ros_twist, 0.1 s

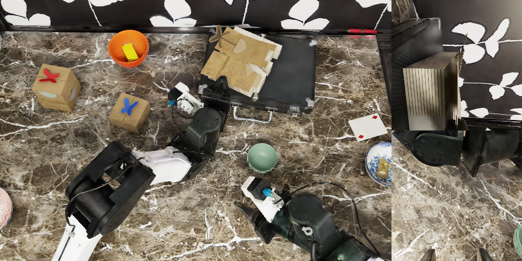R 201 -92 110, 55 68 -48, 78 -63 -1, 36. L 492 -50 114, 96 -26 -9, 8 -4 100, 3. Camera -1 -3 939, 40 2 -92, 1 -100 -2

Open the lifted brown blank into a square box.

right_twist: {linear: {x: 0.000, y: 0.000, z: 0.000}, angular: {x: 0.00, y: 0.00, z: 0.00}}
right_gripper: {position: 0.036}
left_twist: {linear: {x: -0.002, y: -0.005, z: 0.002}, angular: {x: 0.00, y: 0.00, z: 0.00}}
left_gripper: {position: 0.001}
